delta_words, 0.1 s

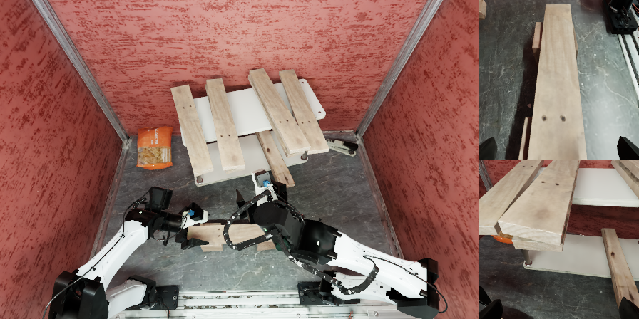R 30 642 332, -35 32 88, 93 1 37, 92. L -131 851 288, 83 55 1, 3 -2 -100, 93. Camera 1005, -1 83 56, 100 2 0

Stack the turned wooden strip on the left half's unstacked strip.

R right 37 down 10 away 2 tipaway 1 cw 1 tipright 1 open 1 L right 7 down 19 away 4 tipaway 1 close 1
